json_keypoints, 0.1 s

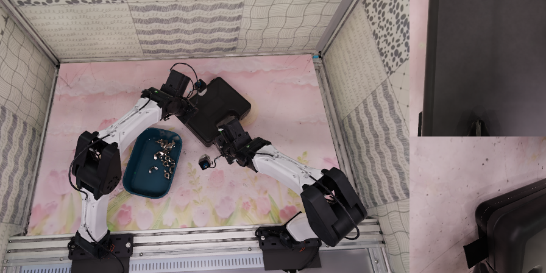R 314 -99 63, 44 30 -85, 71 46 53, 0. L 442 1 80, 32 -35 -88, -76 -65 -1, 0. Camera -8 -29 924, 38 -2 -92, -5 -100 0
{"right": {"points": [261.2, -134.9, 165.0, 306.6, -104.0, 57.8, 320.8, -94.7, 68.4]}, "left": {"points": [404.0, 44.1, 185.7, 434.2, -5.0, 80.0, 449.5, 8.0, 80.3]}}

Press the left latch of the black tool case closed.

{"right": {"points": [258.5, -135.3, 141.6, 304.6, -106.6, 34.1, 319.2, -97.7, 44.6]}, "left": {"points": [399.6, 45.2, 163.1, 422.2, 0.7, 53.5, 437.5, 13.6, 53.2]}}
